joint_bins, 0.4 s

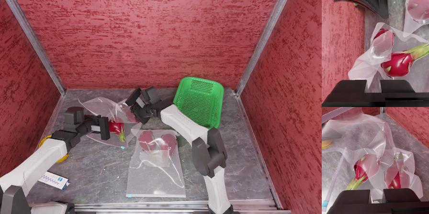R joints 35 119 104 -31 -22 -20, 412 45 140, 32 68 -66, 90 -44 -1, 0. L joints -10 76 52 -10 14 81, 399 232 175, 75 -39 -54, -60 -4 -80, 0. Camera -119 -61 886, 64 -1 -77, 0 -100 1

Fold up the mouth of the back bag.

128 128 128 128 128 128 0 131 157 184 100 125 71 0
